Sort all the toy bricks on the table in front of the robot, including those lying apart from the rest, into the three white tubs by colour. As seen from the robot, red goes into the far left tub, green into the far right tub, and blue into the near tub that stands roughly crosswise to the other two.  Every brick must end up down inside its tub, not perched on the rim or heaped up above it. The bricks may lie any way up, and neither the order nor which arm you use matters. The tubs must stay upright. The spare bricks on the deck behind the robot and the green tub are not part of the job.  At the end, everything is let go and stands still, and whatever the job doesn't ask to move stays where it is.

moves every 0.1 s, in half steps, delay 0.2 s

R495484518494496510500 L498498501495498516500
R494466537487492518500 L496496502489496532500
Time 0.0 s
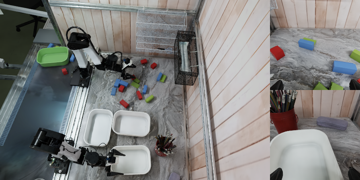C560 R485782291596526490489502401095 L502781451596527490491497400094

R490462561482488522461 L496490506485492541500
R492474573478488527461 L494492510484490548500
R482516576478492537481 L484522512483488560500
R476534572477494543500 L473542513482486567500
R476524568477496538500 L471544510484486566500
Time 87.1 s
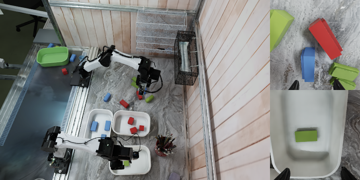C560 R481776295521598496502496400073 L515791424500600500402500520049

L480494454494438496500
L483496457494436496500
L489500465496440497500
L494508474497446499500
L498510483499454498500
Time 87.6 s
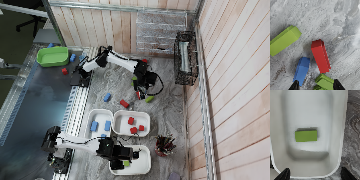C560 R481776295521598496502496400073 L510790415501600500401501489049

L502516490500466500500
L503522492501476502500
L501528493501484502500
L503526492503488501500
L503522492503492501500
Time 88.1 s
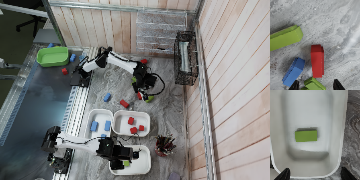C560 R481776295521598496502496400073 L510791413500600500406500467049

L503524492
L503524492
L505516491
L505512491
L503512492
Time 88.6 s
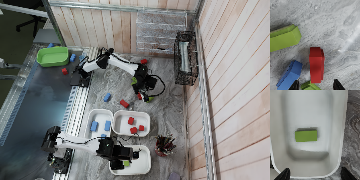C560 R481776295521598496502496400073 L509794413498600501407498464049

L501512493
L501512493
L501512493
L500510496
L502506499
L502504504
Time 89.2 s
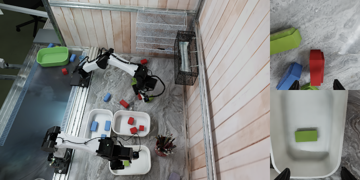C560 R481776295521598496502496400073 L509795412499600500407499463049

L502502504
L502502504
hold
hold
hold
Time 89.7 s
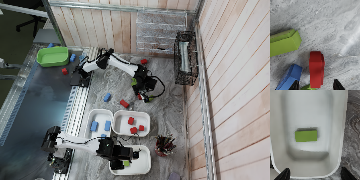C560 R481776295521598496502496400073 L510796412499600501407499463049

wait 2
L500514500
L497526499501502502500
L496534497
L498530496
L500526496
L502522495
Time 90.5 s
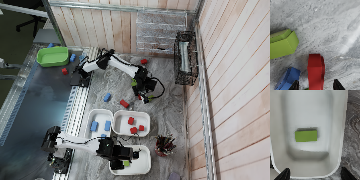C560 R481776295521598496502496400073 L509799412498600502407498463049

L502522495
L502518495
L500520496
L500520496
L498516496
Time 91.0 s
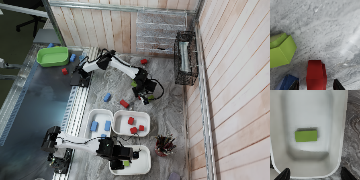C560 R481776295521598496502496400073 L509803412498600502407499463049

L500510496
L498506496
L498502496
L498502496
L498502496
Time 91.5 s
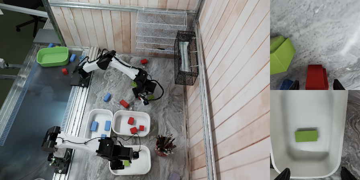C560 R481776295521598496502496400073 L509805412498600502407499463049

L498502496
hold
hold
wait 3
L498500501500500500461
L498500501500500500461
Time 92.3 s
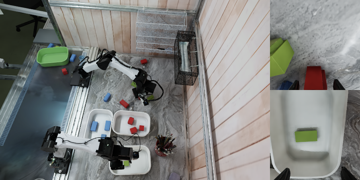C560 R481776295521598496502496400073 L509805412498600502407499463049

L500500500500500500481
L500500500500500500487
L500500500500500500487
L500500500500500500487
L499462498496500491490
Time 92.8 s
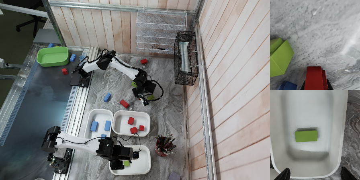C560 R481776295521598496502496400073 L509806412498600502407499463023

L501424497491500482490
L496392488486492476490
L503364474480484468490
L503358456474478466490
L498370447473474469490
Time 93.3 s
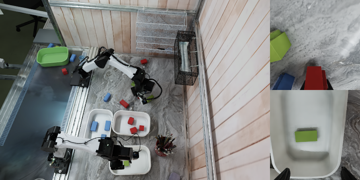C560 R481776295521598496502496400073 L507801412502600500407502462023

L490394440472474476490
L484408436472472480490
L481416429471472483490
L480416423470472484490
L479418417468470485490
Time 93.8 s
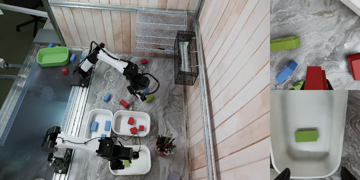C560 R481776295521598496502496400073 L504784402516598491414510451023

L478424415467470487490
L480430414468470489490
L479432412467470492490
L482432409467470492490
L484430405467470492490
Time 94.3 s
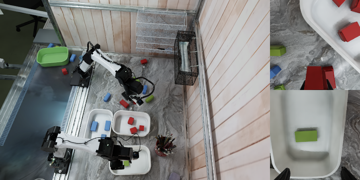C560 R481776295521598496502496400073 L497778388521596484422506438023

L486434404467470492490
L486446404469470495490
L485468407473470500490
L486484409477470503490
L488506417480470505490
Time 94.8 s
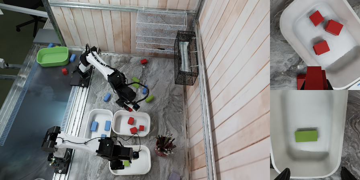C560 R481776295521598496502496400073 L490772371524594475431498427023

L490518422484470508490
L498532436488470508490
L504540445493470508490
L507548461495470509490
L511546468496470506490
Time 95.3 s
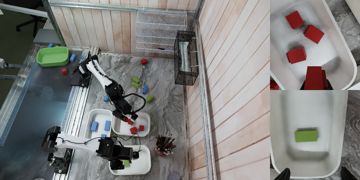C560 R481776295521598496502496400073 L484781357519595475443490418023

L511538477497474504490
L513514478496480500490
L516506479494484496490
L519502479494486496490
L516502483494488496490
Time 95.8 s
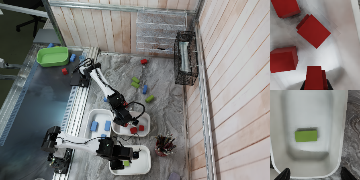C560 R481776295521598496502496400073 L482795355514597482456490411023

L517504485496490497490
L515502486496492497490
L515498486496494496490
L513492489496494496490
L513492489496496496490
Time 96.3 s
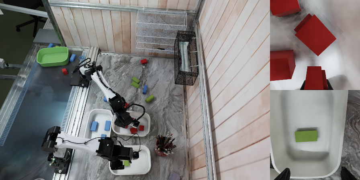C560 R481776295521598496502496400073 L483799354513598484461490408023

L513498489498496496490
L514500488
L514496488
L511488490497498495490
L511482490496498496514
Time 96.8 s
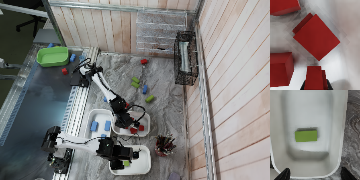C560 R481776295521598496502496400073 L483802354512598485462491408023

L511482490496498496511
L511482490496498496508
L511482490496498496500
L510484493
L505492497
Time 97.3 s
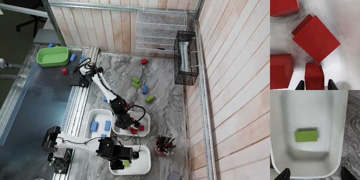C560 R481776295521598496502496400073 L483801353513598484462490408034

hold
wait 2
L501464502493500495500
L501426502486500489500
L508400512485512483500
L518370518481524476500
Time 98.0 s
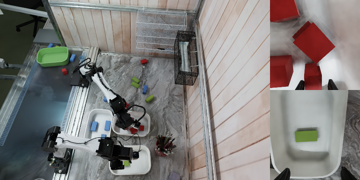C560 R481776295521598496502496400073 L484800353514598484463490408034

L531372531484534472500
L537392548491540473500
L544428565500542478515
L543452573506544481515
L539466574510548484508
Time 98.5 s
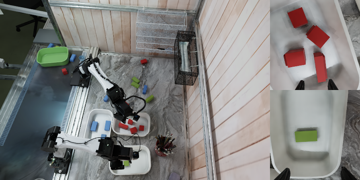C560 R481776295521598496502496400073 L487784359521595477450490414037

L535468574511550486500
L533466575510550488500
L529466577510552488500
L527468578511552490500
L525470577511552490500
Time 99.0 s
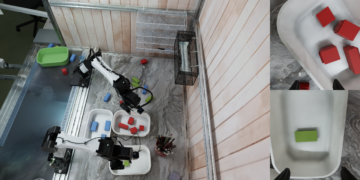C560 R481776295521598496502496400073 L496783374521596481432501427048

L525470577512552492500
L523472578512552492500
L523470578512552492500
L525468577512554492500
L524468575510554493500
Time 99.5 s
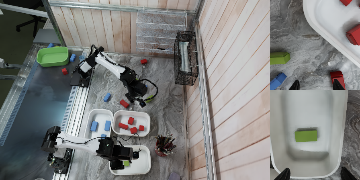C560 R481776295521598496502496400073 L504783391519597487416509447048

L527466573510554493500
L531464572508552494500
L532466569508552494500
L530484570511552499500
L527502572513554505500
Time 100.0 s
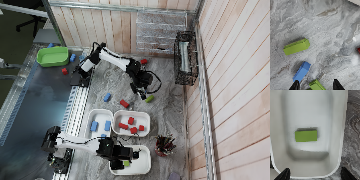C560 R481776295521598496502496400073 L511780408518598491405515472048

L523524569516554510500
L519538566516554514500
L508528543510540511500
L503532532508538512500
L499534525509534513500
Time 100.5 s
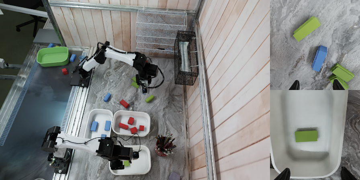C560 R481776295521598496502496400073 L519782422514599496401514499048

L500530518506530513500
L498534514506526513500
L494530514504522513500
L495524512504520512500
L495522509501516511500
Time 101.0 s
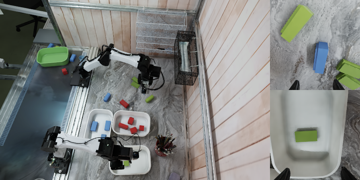C560 R481776295521598496502496400073 L520789426507600499402507516048

L493520508501512511500
L492520506500508509500
L492514506499506507500
L491514504499506507500
L491518504500504509500
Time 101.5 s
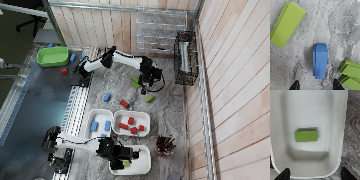C560 R481776295521598496502496400073 L521793426503600501403503522048

L491520504500504509500
L491516504499504507500
L491506504498504505500
L491502504498504505500
L493502504
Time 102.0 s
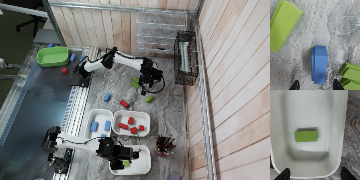C560 R481776295521598496502496400073 L520796426501600502403500523048

L493502504
L493502504
L495502503
L496500500
L496502497
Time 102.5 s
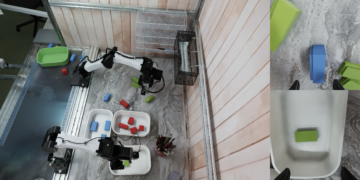C560 R481776295521598496502496400073 L520796427500600502403499525048

L497502495
L498500496
L500500496
hold
hold
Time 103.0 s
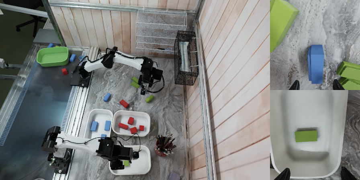C560 R481776295521598496502496400073 L519796427498600501403498525048

hold
L500514500
L503526501
L503536501500502500500
L505530502
L507528501
L505528502
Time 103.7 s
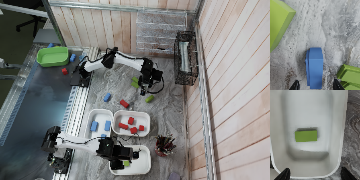C560 R481776295521598496502496400073 L519799427497600501403497525048

L503528501
L504526503
L505522502
L505522502
L505518502
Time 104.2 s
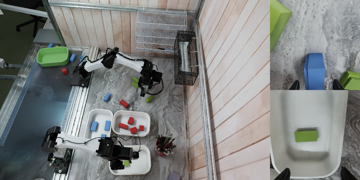C560 R481776295521598496502496400073 L519803427497600501403497526048

L505512502
L504510503
L501510502
L501510502
L499510503
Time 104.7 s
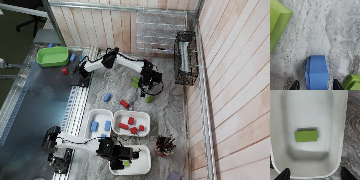C560 R481776295521598496502496400073 L519804427498600501403498526048

L501508502
L501504502
hold
hold
hold
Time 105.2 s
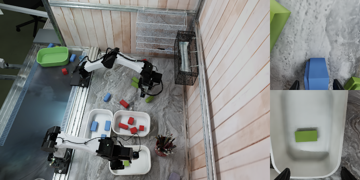C560 R481776295521598496502496400073 L519805427498600501403498526048

hold
hold
L500498500500500500461
L500498500500500500461
L500498500500500500481
L500498500500500500487
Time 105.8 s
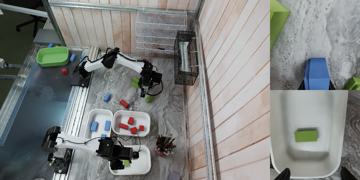C560 R481776295521598496502496400073 L520806427498600501403498526026

L500498500500500500487
L500498500500500500487
L497460499497500490490
L496422496495500480490
L487398487492502475490
L491376473491502469490
L486380458488502468490
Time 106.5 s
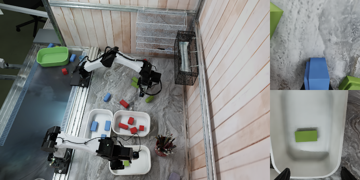C560 R481776295521598496502496400073 L517803428499600501403499526023

L472400449490502471490
L457424441489500478490
L454434438491498482490
L455440435489496483490
L453442436488496484490
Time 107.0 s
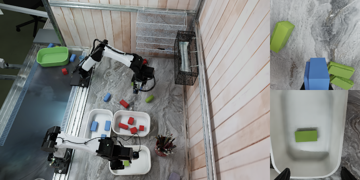C560 R481776295521598496502496400073 L510787422511599496405511529023

L450450435488496486490
L447454435488494486490
L447460433488494488490
L445464434488494490490
L447466433487494491490
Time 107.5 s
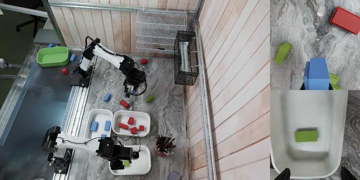C560 R481776295521598496502496400073 L497781410514599493406515531023

L447468433488494493490
L445472434488494493490
L442474433488494495490
L440476434488492495490
L442476433488492495490
